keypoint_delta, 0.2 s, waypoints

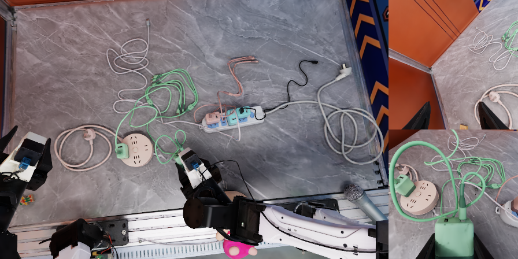R -20 666 35, -51 54 67, 83 9 55, 39. L -330 500 75, 3 43 90, 72 61 -32, 59. Camera 768, 0 98 18, 100 0 0

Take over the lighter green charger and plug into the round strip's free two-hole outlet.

R502494510486465499414458463 L533483497515529468486561474
